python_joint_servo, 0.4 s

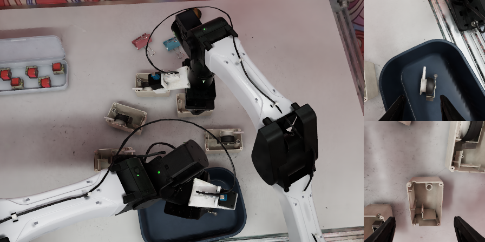R joints 30 136 127 -80 -5 -65, 400 -63 84, -1 8 -100, 100 6 -1, 77. L joints -62 96 63 -26 17 38, 146 -81 100, -3 -59 -81, -97 22 -12, 44. Camera 10 -15 878, 38 -2 -93, 1 -100 2
right.servo_j([0.517, 2.379, 2.221, -1.395, -0.086, -1.127])
right.gripper.move(0.077)
left.servo_j([-1.084, 1.670, 1.099, -0.448, 0.298, 0.671])
left.gripper.move(0.044)

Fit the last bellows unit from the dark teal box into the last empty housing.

right.servo_j([0.522, 2.387, 2.136, -1.285, -0.088, -1.146])
right.gripper.move(0.078)
left.servo_j([-1.094, 1.715, 1.043, -0.324, 0.285, 0.646])
left.gripper.move(0.043)
